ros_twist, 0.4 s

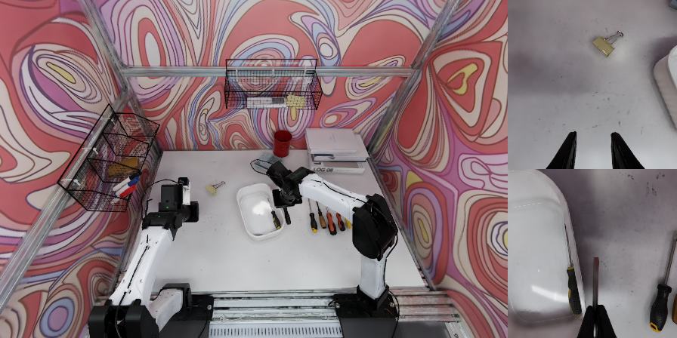R 349 -58 107, 27 1 -96, 12 -99 2, 4. L 296 296 164, 63 -1 -78, -1 -100 1, 31. Camera -129 68 898, 64 -1 -77, -1 -100 0

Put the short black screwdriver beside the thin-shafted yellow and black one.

right_twist: {linear: {x: 0.026, y: -0.106, z: -0.066}, angular: {x: 0.02, y: -0.04, z: -0.17}}
right_gripper: {position: 0.000}
left_twist: {linear: {x: 0.000, y: 0.000, z: 0.000}, angular: {x: 0.00, y: 0.00, z: 0.00}}
left_gripper: {position: 0.030}
